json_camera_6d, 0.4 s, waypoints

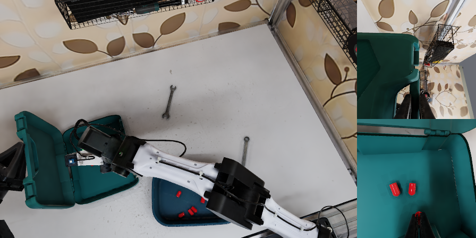R -232 102 746, -51 8 86, -14 -99 1, 4. L -370 71 569, 43 -85 29, -7 -35 -94, 14. Camera 768, 0 -37 -93
{"right": {"position": [-0.232, 0.102, 0.746], "rotation": [-0.850, 0.113, -0.514, -0.139, -0.990, 0.012], "gripper": 0.004}, "left": {"position": [-0.370, 0.071, 0.569], "rotation": [-0.899, -0.387, 0.206, -0.065, -0.347, -0.936], "gripper": 0.014}}

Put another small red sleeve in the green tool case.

{"right": {"position": [-0.244, 0.110, 0.756], "rotation": [-0.822, 0.115, -0.557, -0.137, -0.991, -0.001], "gripper": 0.018}, "left": {"position": [-0.370, 0.071, 0.569], "rotation": [-0.899, -0.388, 0.204, -0.064, -0.346, -0.936], "gripper": 0.000}}
